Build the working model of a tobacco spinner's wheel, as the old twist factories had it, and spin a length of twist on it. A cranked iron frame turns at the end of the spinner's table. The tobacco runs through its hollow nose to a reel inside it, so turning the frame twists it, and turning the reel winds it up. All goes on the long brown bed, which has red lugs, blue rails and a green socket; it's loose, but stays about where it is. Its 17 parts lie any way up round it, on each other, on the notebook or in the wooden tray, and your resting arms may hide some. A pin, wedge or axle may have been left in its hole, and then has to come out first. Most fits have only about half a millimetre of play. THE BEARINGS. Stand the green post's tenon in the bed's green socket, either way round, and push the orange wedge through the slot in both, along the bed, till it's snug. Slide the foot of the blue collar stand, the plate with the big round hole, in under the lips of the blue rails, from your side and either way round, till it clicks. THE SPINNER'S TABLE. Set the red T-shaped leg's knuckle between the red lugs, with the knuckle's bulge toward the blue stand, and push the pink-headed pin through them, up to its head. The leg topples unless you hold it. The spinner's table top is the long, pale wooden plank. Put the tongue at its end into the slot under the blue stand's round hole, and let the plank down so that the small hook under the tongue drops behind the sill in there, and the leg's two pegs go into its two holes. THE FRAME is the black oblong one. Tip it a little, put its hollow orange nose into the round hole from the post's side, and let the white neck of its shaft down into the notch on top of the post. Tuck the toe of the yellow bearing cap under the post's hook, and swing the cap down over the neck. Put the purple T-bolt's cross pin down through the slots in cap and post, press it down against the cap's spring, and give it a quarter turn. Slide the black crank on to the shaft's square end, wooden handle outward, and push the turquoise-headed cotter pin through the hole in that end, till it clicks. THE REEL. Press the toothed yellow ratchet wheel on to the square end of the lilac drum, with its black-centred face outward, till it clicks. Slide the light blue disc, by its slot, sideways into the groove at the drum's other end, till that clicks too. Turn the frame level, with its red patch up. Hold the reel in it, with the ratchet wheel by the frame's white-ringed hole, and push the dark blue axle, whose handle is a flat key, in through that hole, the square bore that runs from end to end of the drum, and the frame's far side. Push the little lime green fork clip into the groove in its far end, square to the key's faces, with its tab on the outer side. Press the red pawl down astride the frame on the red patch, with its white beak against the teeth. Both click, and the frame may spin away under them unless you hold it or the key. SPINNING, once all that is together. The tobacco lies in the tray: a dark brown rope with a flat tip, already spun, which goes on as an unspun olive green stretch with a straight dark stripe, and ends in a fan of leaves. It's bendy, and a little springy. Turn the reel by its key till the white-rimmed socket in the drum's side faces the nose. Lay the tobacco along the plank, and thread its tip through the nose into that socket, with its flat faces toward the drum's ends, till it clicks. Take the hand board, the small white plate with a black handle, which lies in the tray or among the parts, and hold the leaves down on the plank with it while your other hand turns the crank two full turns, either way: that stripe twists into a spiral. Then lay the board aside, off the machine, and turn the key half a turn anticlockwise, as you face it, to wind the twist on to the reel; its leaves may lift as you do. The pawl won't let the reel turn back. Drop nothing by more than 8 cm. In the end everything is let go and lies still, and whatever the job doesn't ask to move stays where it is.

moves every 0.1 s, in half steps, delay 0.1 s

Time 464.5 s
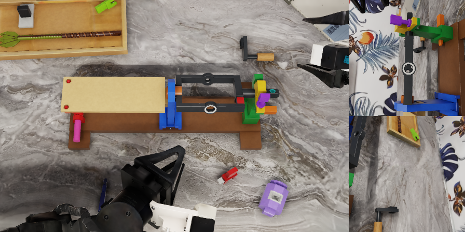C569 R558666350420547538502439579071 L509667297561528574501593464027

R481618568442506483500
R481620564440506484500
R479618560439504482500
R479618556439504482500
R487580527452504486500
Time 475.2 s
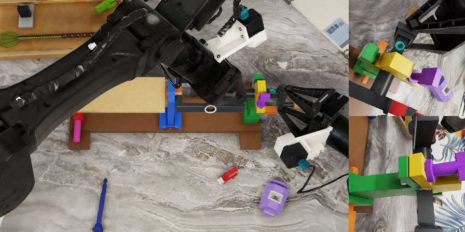C569 R554683331428525565501407537048 L533672326569571486536450422027

R493502499
R487502497
R485502497
R483500498
R481500498
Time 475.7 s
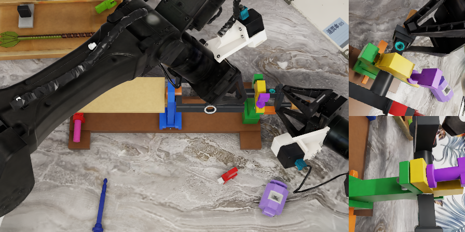C569 R553683331429525565502407537048 L533672326569571486536450422027

R487500500
R488500499
R488500499
R488500499
R488500499
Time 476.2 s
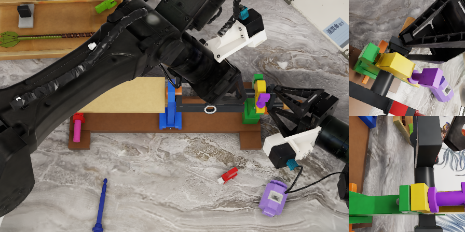C569 R549683331428525565501407537048 L533672326568572486536450421027

R488500499
R488500499
R493500499
hold
hold
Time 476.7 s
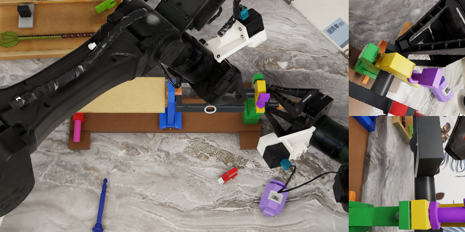C569 R547683331429525565501407538048 L533672326568572486536450421027

hold
hold
R499500498500500500518
R500500500500500500518
R502500499500500500512
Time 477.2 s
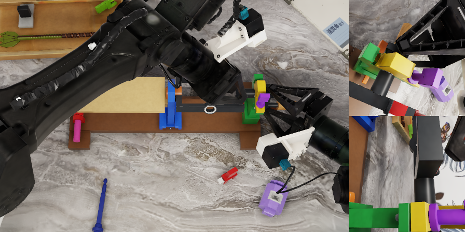C569 R547683331429525565501407537065 L533672326568572486536450421027

R504502500
R504502500
R504502500
R504504500
R504504500
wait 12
R521496480 L500476500
R546490463 L500452500
R542486463 L499456498
R526488471494498496495 L494458492496500505500
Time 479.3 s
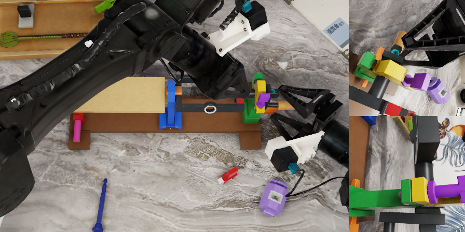C569 R555681328432524569503407536065 L535664328571569489535452420027

R511500478485500497495 L488464486491500509500
R517504489474508493490 L489478488491500509500
R526498502473514491490 L490504489491500509500
R530500510467518488490 L489538488487500514500
R535508511462522488490 L490542489487500514500
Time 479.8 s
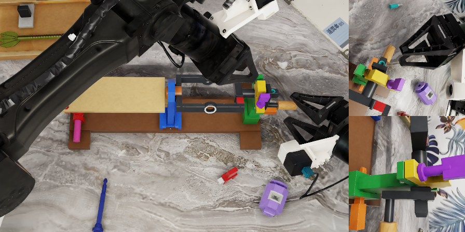C569 R556680326433533567501411545052 L534654328572569490534452419027

R535512511460524487490 L494540492489500510500
R536512509459526485490 L495536494491500509500
R538510508460526484492 L495530496492500506500
R538506508462526483495 L495524496494500505500
R538506508462526483500 L496518497496500505500
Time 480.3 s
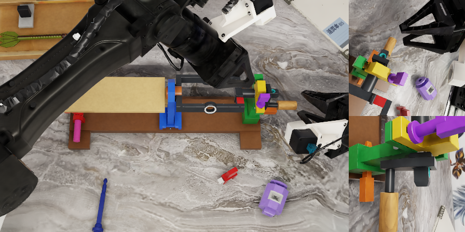C569 R563681329445552566503423563035 L533658327570571487536451421027

R535508507460526484500 L498510496
R535510507459526485500 L499504498
R534510505459526485500
R536508504459526485500
R536506504459526485500 L501496502
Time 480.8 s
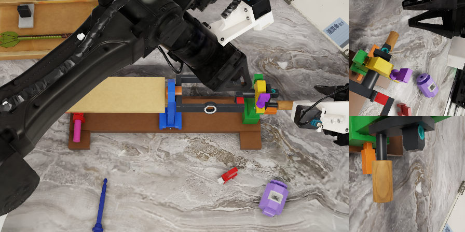C569 R570682332460571558507439579035 L533660326568572486537450422027

R535506502459526485500 L501496502
R534506501461526486500 L501496502
R533506499461526486500 L501496502
R533506499460526484500 L500496500
R531506500460526484500 L500496500
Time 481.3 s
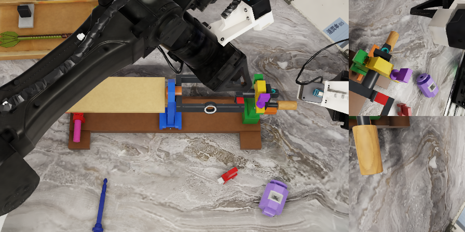C569 R575683334472584546514456589035 L533660326568572486537450422027

R531506500460526484500 L500496500
R531510495460526484500 L500496500
R531510495460526484500 L500496500
R531510495463524481500 L500496500
R531512495464524478500 L500496500
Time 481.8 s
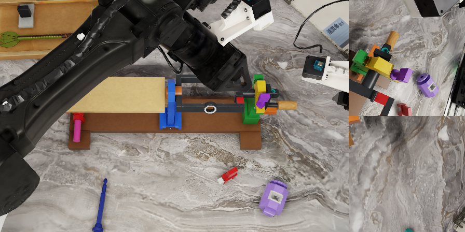C569 R581685337486595528525476594035 L533660326568572486537450422027

R533514494464524474500 L500496500
R536516495466524473500 L500496500
R536518495465524471500 L503496501
R536518495467524470500 L503494501
R533518494467522470500 L503494501
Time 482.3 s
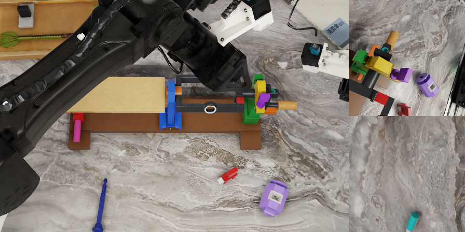C569 R587690339502600510535491593035 L533660326568572486537450422027

R532520492467522470500 L503494501
R532520492465522471500 L501494502
R532520492465522471500 L501494502
R525510487475516477500 L503496501
R521506485475514477500 L503496501
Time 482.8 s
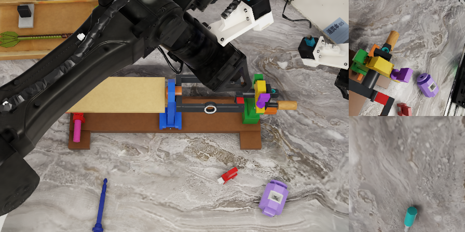C569 R592696341515599491547501588034 L533660326568572486537450422027

R519502484476512479500 L501496502
R519506493476512479500 L500496500
R513504486478508484500 L502496499
R514502484478508484500 L502496499
R514498484481506485500 L500496500
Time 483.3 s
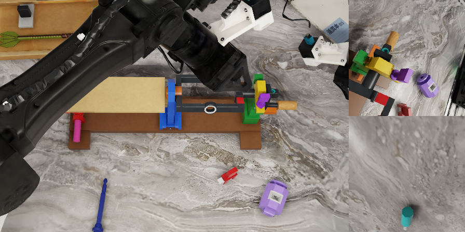C569 R594699341521596481553505584034 L533660327568572486537450422027

R514500488480508483500
R514504488477508482500
R511502487479506486500
R508496485483502489500
R505490479486500491500
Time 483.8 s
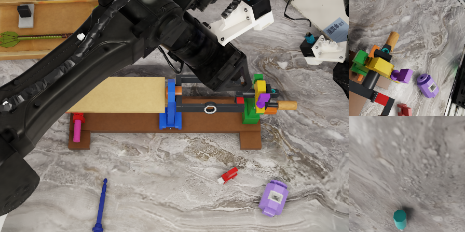C569 R596701342525593473558508581034 L533660327568572486537450422027

R502486483489498492500
R503488487491496491500
R503488487492496493500
R502490490493498495500
R503494492494498496500
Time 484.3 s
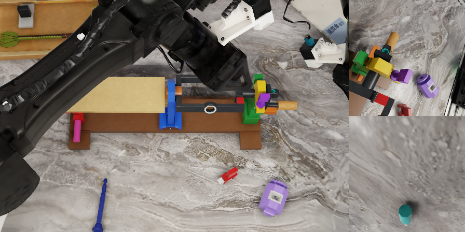C569 R596700340527592471558508581034 L533660327568572486537450422027

R502498495
R501502497
R499504498
hold
hold
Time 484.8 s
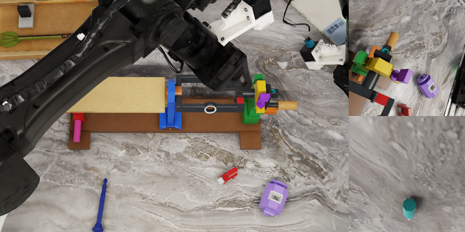C569 R597700339529591469558510581034 L533660327568572486537450422027

hold
R502502499513500507500
R504504495523500515500
R507502492536502522500
R509488504549502526500
R508480520544500520500
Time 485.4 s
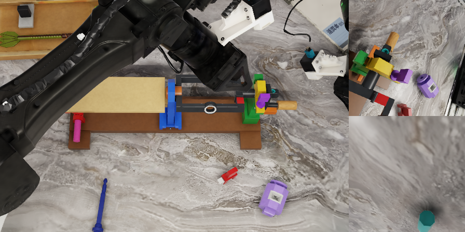C569 R597703335524593472558510581034 L533660327568572486537450422027

R500484531534498514500
R496492531522496509500
R492496520514496506500
R493494513512498505500
R493494508509498504500
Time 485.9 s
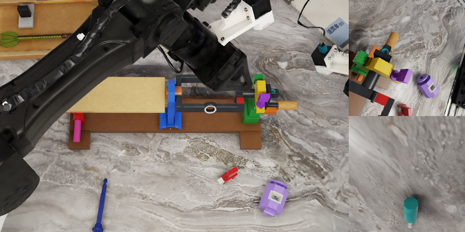C569 R599701337519597484558502581034 L533660327568572486537450422027

R495492507509498504500
R499488507508500503500
R500490504
R501496502
hold
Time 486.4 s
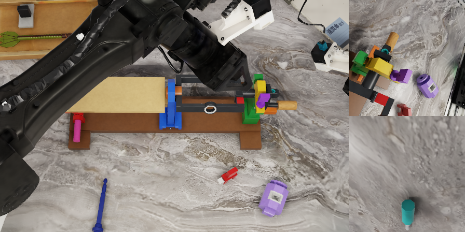C569 R598700338517598489557499582034 L533660327568572486537450421027

R501502497
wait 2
R503514496
R504524495
R506532495
R506530499
R507528501
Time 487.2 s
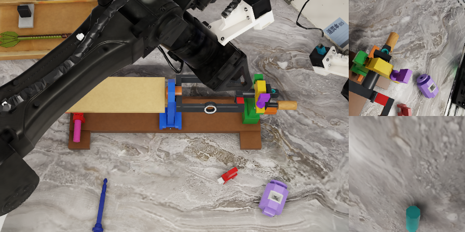C569 R598703337517598488557500582034 L533660327568572486537450421027

R508522503
R507524501
R507526501
R505530497
R505528497
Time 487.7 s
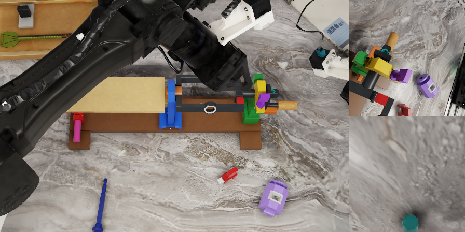C569 R599705337517598490558498582034 L533660327568572486537450421027

R505524497
R505520497
R505520497494502501500
R503520496494502501500
R503518496494500501500
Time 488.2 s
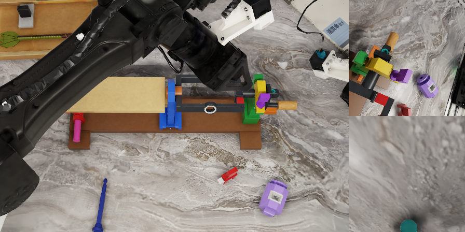C569 R599706337517598490558498582034 L533660327568572486537450421027

R502510499
hold
hold
R502498504
hold
R499498503
R499496503
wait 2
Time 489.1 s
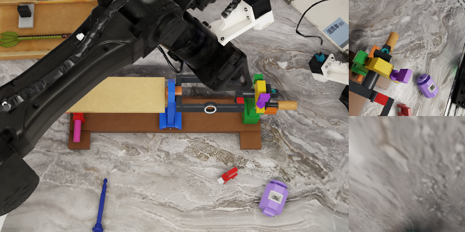C569 R599708337517598488558500582034 L533660327568572486537450422027

hold
R499500498500500500466
R499500498500500500466
R499500498500500500486
R499500498500500500491
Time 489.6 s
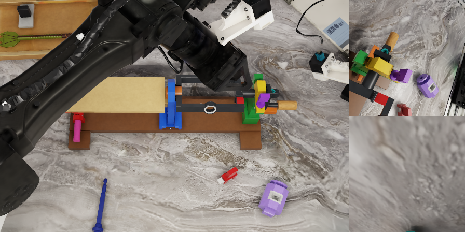C569 R599708337517598488558500582010 L533660327568572486537450422027

R499500498500500500491
R499500498500500500491
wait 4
R497464499 L470516524503520487540
R496428500 L437532548507540474540
R471402501511506517491 L417544563505552466540
R445388503525510535491 L418562560502558465528
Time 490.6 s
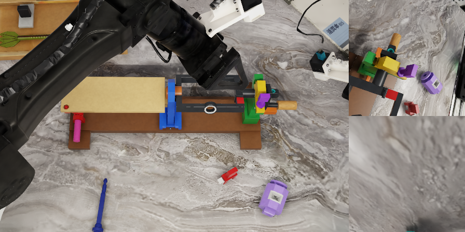C569 R599705337516598487558502582010 L527658332572567484526452416070

R411390498535516554491 L451570523503554476518
R389400499541518567491 L476564488503546485505
R377412496542522577491 L499548451513532498500
R368420498542522582491 L514536448524518508500
R369414511546524584491 L516530456520510508500
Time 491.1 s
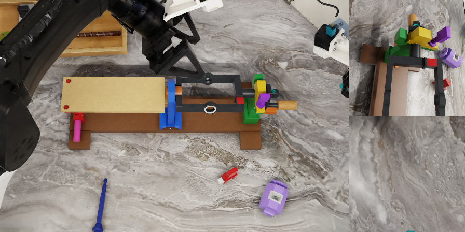C569 R583687336484598508564504577010 L516668339573563472502457410092

R367406521551524586491 L516506483520504503500
R373404525551522582491 L511500508513500500500
R380404528550520580491 L501514511
R392408531547516570491 L498522505
R406410532544516563491 L497520504
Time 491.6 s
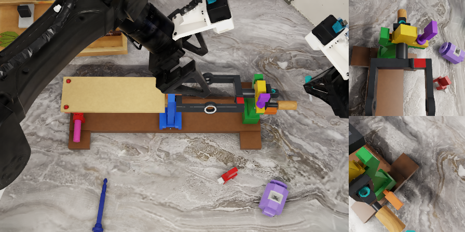C569 R562676334447577535571517568010 L519667334571566475499466406092

R426432531538512552491 L498520501
R440452531534510545491 L497518499
R464462530527506531491 L497516499
R478462527523504519491 L498512501
R486458525523500513491 L500508500
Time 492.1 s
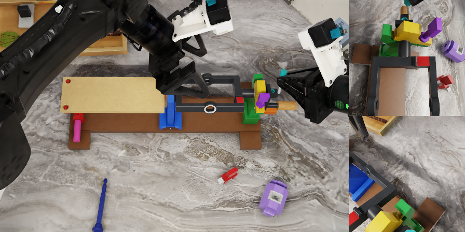C569 R551672336434556550572527564010 L519669334570567476500466406092

R487464518518498509491 L501506502
R490470512514498506491 L501506502
R491474509513498504491 L500506500
R492478506511498503491 L500506500
R496484505508498503491 L500504500
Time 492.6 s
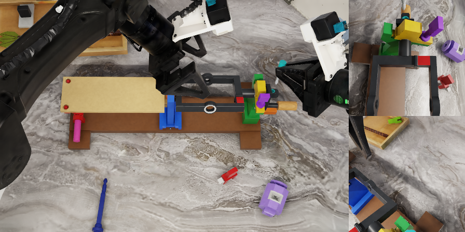C569 R549669338432551553571526566010 L519669334570567475500466406092

R496492502
hold
hold
hold
hold
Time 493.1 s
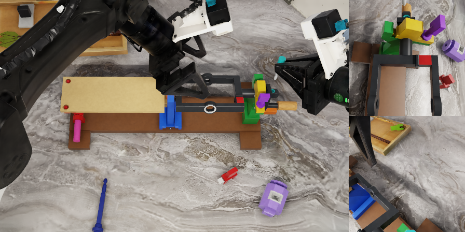C569 R549667338431549554570524567010 L519670334570567475500465406092

L517514494
L531528491499500498500
L533530490
L537532488497502499500
L537526488
L533524490
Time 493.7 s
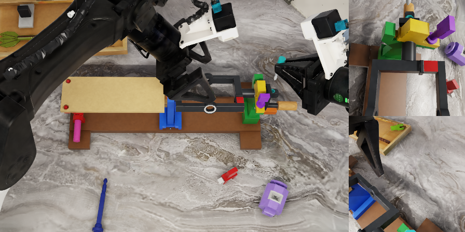C569 R549667338431549554570524567010 L522674334570567475501464407092

L529520490
L526518489
L519514493
L519514493
L519514493
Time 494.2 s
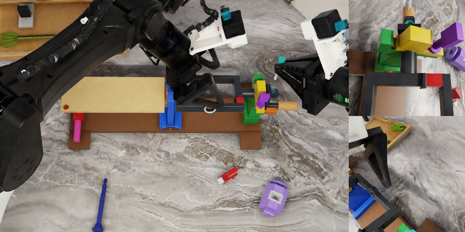C569 R549667338431549554570525567010 L526677333570566474501463407092

L520518490
L520518487500502500500
L515516490
L512512494
L509508495
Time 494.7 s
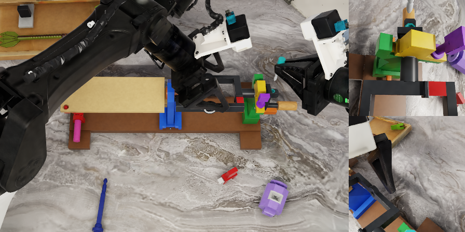C569 R549667338431549554570525567010 L528679332571566474501463407092

L508506494
L508504494
L508504494
L505504493
L504504494
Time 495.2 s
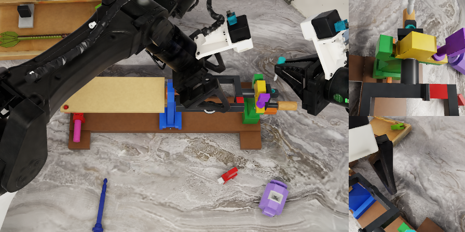C569 R549667338431549554570525567010 L529679332571566474500463407092

L501504497
hold
hold
hold
L500498500500500500460
L500498500500500500460
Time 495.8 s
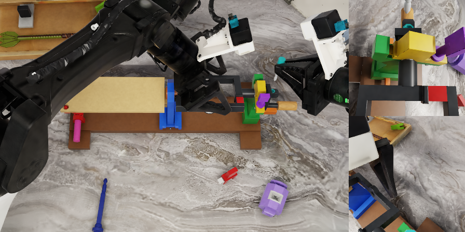C569 R549667338431549554570525567010 L529680331570566474500463407085

L501498502500500500460
L499500503500498500460
L499500503500498500460
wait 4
R501506497
R500512496498500501491
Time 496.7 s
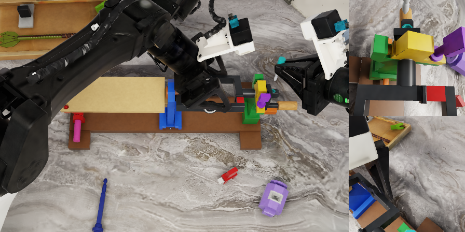C569 R549668338431549554570525567010 L529680331571566473500462407078

R500514496
R498512496498500501491
R499510498
R497512499
R498506501
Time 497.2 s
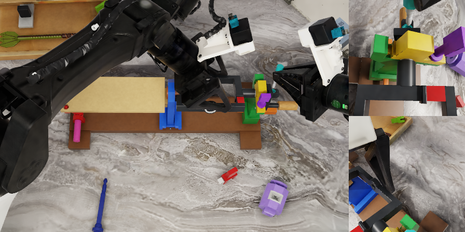C569 R549671336431551552570527566010 L529680331571565473500462407079

hold
R498496505
R498496505
R500496504
R500496504
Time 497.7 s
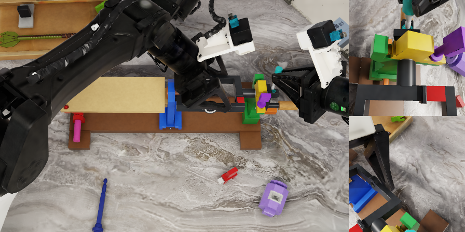C569 R548672336431551552570527566010 L529680331571565473500462407079

hold
hold
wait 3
R500502500495498496491
R500504500491498491491
R500506500489496488491
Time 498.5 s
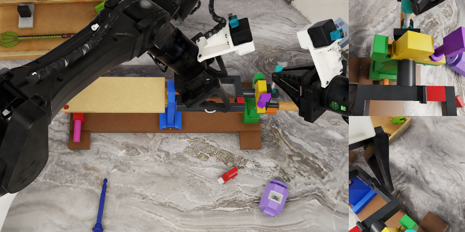C569 R548672336432551552570527566010 L529680331571565473500462407079

R501506502488496486491
R502510499489496488491
R504510498493498490491
R504508498495498494491
R504508498495500496491
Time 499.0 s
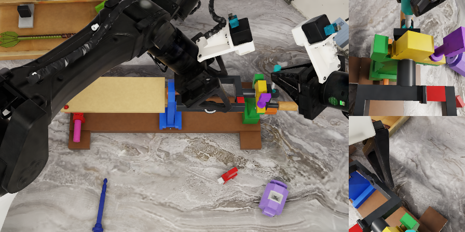C569 R548672336433556549570525566010 L529680331571565473500462407079

R503504501
hold
hold
hold
hold
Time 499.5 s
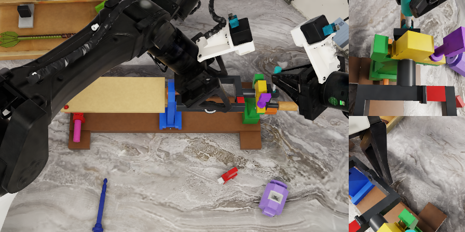C569 R549673336434558548571526566010 L529680331571565473500462407079

hold
R498502501
R500504500502500499491
R500506500
R500508500
R499508498
R499508498
R501508497
R501508497
R501508497
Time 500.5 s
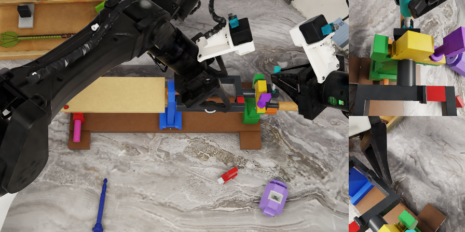C569 R548672336435558548571524566010 L529680331571565473500462407079

R500510496
R500508496
R501504497
hold
hold
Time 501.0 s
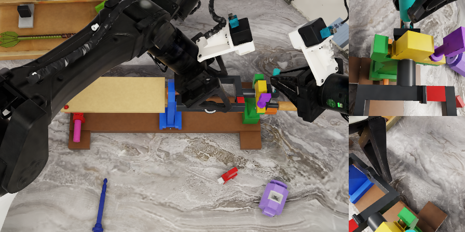C569 R548674336435558548571525566010 L529680331571565473500462407079

R501504497
R501508497
R500512496
R502514495
R501518493
R503522492
R500500500500500500491
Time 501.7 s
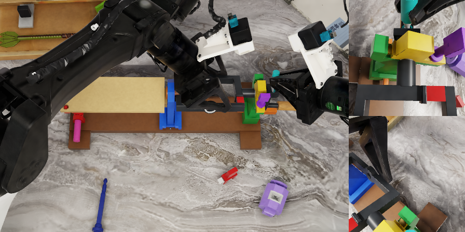C569 R548674335434557549570523567010 L529680331571565473500462408079

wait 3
R501506497
R501512493493500499491
R501514493491500500491
R500518491488502499491
R500522487486502498491
R500522487486502498491
R501522488486502498491
R501522488486502498491
R501522488486502498491
R501522488486502498491
R501522488486502498491
R501520488488500499491
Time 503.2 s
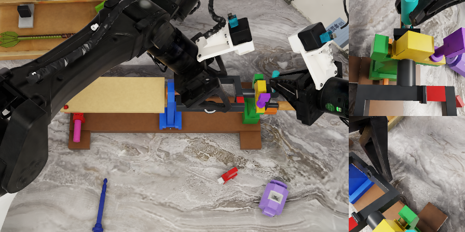C569 R548676335434558549571524567010 L529680331571565473500462408079

R500512491491500500491
R499504494
R500502496
R500502496
hold
R498502496
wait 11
R500506491496500502491
R500512487494500501491
R500518482489500501491
R500524478487500502491
R500530473483500502491
R500536469481498503491
R500536469481498503491
R500540464479500502491
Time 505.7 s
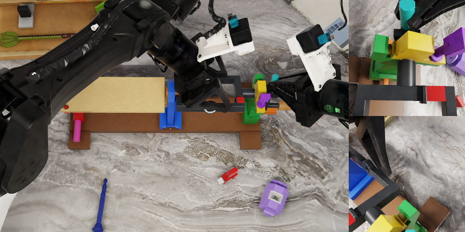C569 R548677334434559547571526566010 L529680331571565473500462407079

R498546461476500501491
R499548458476500501491
R500552455471500501491
R499556451470500502491
R499556451469500500491
R498556452469500500491
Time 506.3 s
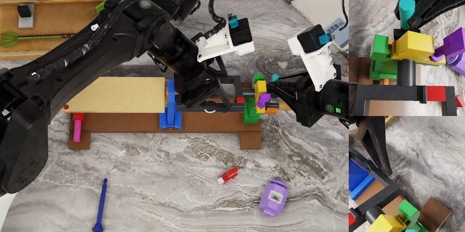C569 R548677334434558547570527566010 L529680331571565473500462407079

R498556452470500499491
R499556451470500499491
R499556451470500499491
R499556451470500499491
R498556452470500499491
R498556452470500499491
R499556451470500499491
R499556451470500499491
R498556452470500499491
R500532473482500500514
R500506496496500500512
R500506496496500500510
R501506497
R502506499
